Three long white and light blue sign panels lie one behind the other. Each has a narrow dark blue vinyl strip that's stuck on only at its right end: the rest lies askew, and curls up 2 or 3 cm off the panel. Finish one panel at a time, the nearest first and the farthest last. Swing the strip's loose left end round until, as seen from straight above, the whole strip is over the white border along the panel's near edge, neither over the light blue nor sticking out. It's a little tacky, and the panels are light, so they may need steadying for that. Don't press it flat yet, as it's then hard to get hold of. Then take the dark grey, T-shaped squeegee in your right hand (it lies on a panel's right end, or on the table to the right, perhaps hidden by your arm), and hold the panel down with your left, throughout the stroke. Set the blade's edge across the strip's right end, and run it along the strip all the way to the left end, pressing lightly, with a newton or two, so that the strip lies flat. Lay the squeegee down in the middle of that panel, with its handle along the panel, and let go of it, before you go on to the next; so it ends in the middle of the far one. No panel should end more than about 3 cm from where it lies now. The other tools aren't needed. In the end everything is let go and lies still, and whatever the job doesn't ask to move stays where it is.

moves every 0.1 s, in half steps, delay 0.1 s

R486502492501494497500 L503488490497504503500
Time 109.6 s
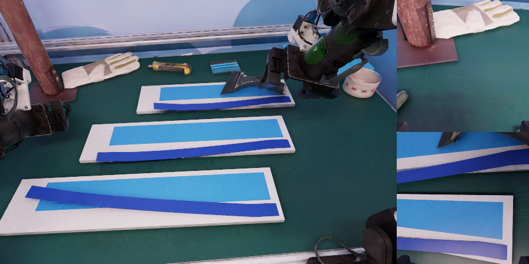C546 R539581358468583546594534504092 L403596364500542591600492504093

R474506486500488496500 L505476479496508506500
R457510475501478491494 L512454462493516509500
R448514468500474489494 L517440449490524514500
R443514461501468487487 L520452439479532518500
R442514459503468486490 L523472436470540524500
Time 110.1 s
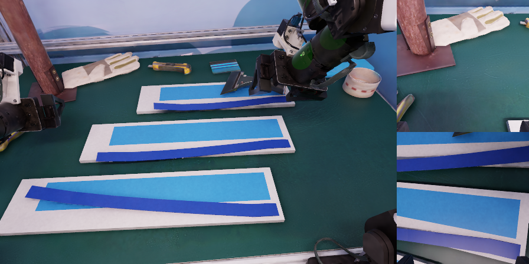C546 R530582354465584541594531516082 L405585358504542591600498497093

R442514457503466484489 L525494440465546526500
R442516457503466484493 L527510439461550527500
R441514460503466484490 L527518439461552527500
R442518459503466484493 L528514443465552528500
R443520461502466482490 L528510443470554528500
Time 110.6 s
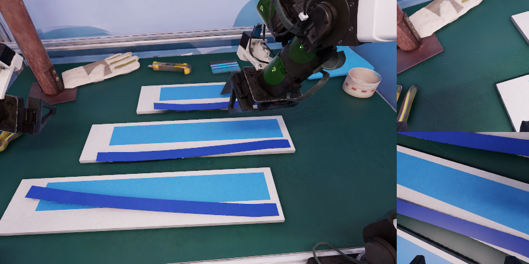C546 R516584346463586535589523539065 L407583351516560579595512471093

R444520463502466482494 L527506445472554527500
R442518464502466482490 L525504446472554527500
R439512467505466483493 L523504447471552526500
R438506470505466483490 L523508447471552526500
R438506470505466485494 L522512443468552524500
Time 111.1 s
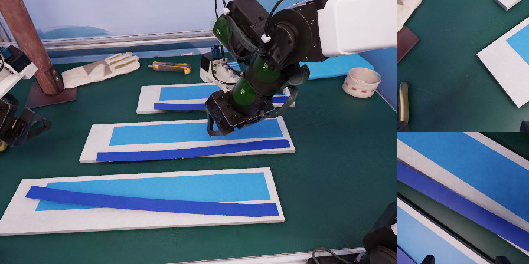C546 R502589338464589526580515559050 L410583345523574562579522443093

R440508469505466483490 L523510440468552524500
R441510466505466483493 L520508439468552524500
R439508467505466483490 L522508437469552526495
R439508467505466483494 L520510433469550526495
R441510466503466484490 L517510430468550529492
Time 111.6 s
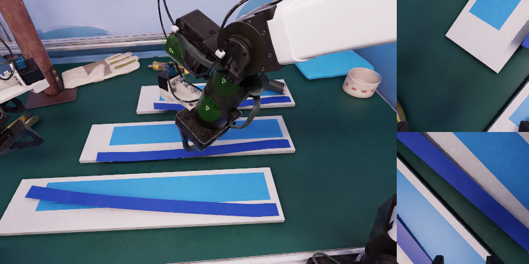C546 R490591331466592521567508574036 L412583338526586545558523422089

R442512464502464482493 L514508429468548529495
R444516463502464482490 L512508423468548529489
R444518463504464482494 L513508419468548529492
R450528469504466482493 L510508411468548529487
R459536477502468482500 L509506409467546527488
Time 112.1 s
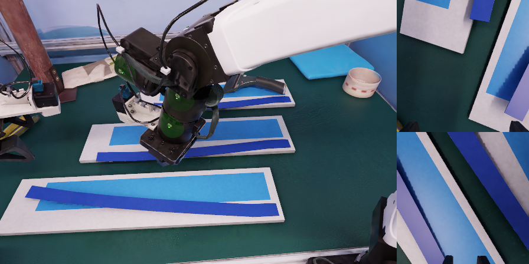C546 R474595323469594514547502588021 L417586327518596522526517405072

R478530487501478487500 L503502427475532520492
R489532493502482489500 L501504438479528518489
R493530498504486492500 L500506447481524518491
R491534499502486493500 L503510450480524516495
R491534499502488493500 L501512451481522513500
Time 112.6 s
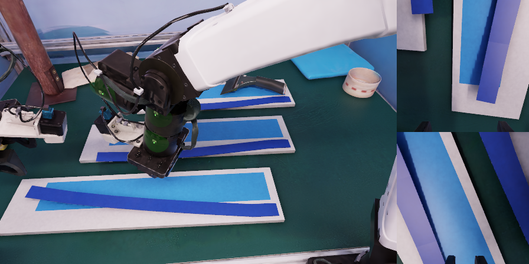C546 R471601322473596512538499592019 L419587320510599511507511401056

R497532497500490494500 L497518458481518511500
R499526496500494496500 L495522463480514509500
R500526496500494496500 L497524469482512509500
R504530494500496496500 L499524473482512509500
R507534491498496494500 L499524475484512508500
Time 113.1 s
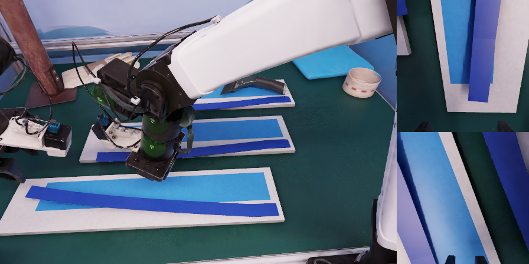C546 R469604323472595512535498594019 L419590318504600506498506400055

R509532490497496492500 L499520479485510506500
R507524491498496494500 L499514479489506504500
R505520492498496494500 L499508479490506502500
R507516491498496494500 L500506477490504502500
R509516490497496492500 L500506477490504502500
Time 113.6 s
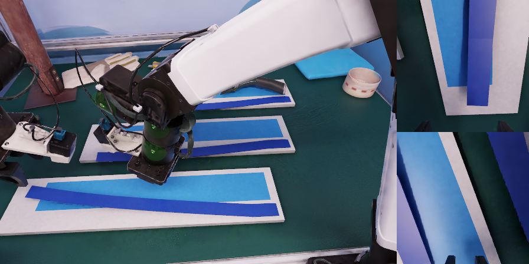C546 R469606323472595512535498594019 L419592318502600503494504400055

R509516490497496492500 L500506477490502502500
R509516490497496492500 L499504479489502500500
R509514490497496492500 L498502482492502501500
R508510493498498494500 L499502485494502500500
R509506495 L499502492
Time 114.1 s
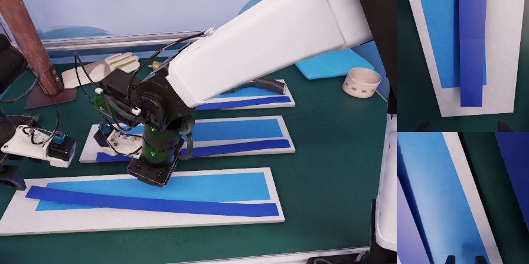C546 R470608322474596511533498594019 L419593316501600500492500400055

R506502498 L500500496
R504502499
hold
hold
hold
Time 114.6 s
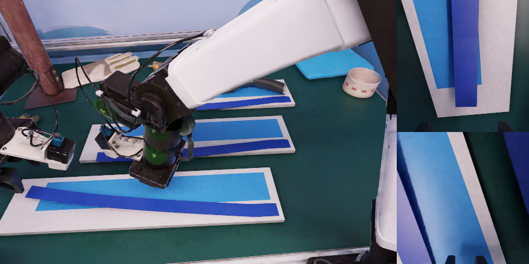C546 R470608322475596511533498594019 L419593315501600499492499400055

R498506501 L502516499
R494510502501500502500 L501530497
R494516502 L501556497499498498495
R494518502 L502570506503498497495
R492514503 L503568514506498498500
R491510503 L506558521509498497500
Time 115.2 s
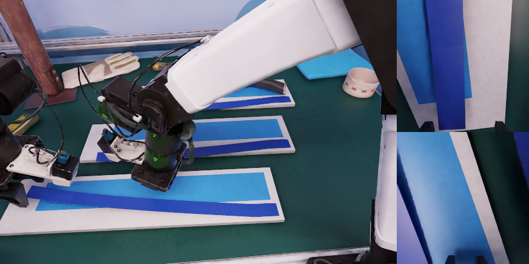C546 R471611321476597510533499594019 L418602311500600494492494401051

R492508503 L508532527513498495500
R496510501501500502500 L505516526511498496500
R505514496499500496500 L506504523511498496500
R516520492497500492500 L504502518508498497500
R516520492497500492500 L504502511506498498494
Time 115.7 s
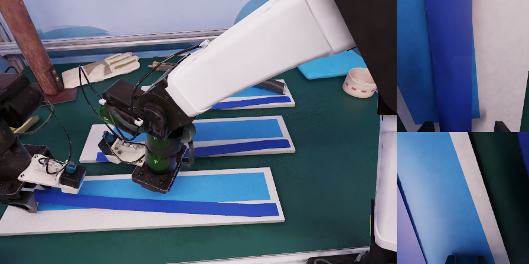C546 R470612321475596510533498594019 L418608313501600497492497400051

R516520492497500492500 L503502509504498499494
R516520492497500492500 L503500508504498499487
R516520492497500492500 L501500504502498499487
R514520493497500492500 L501500502502498499487
R514520493497500492500 L502500499500500500490
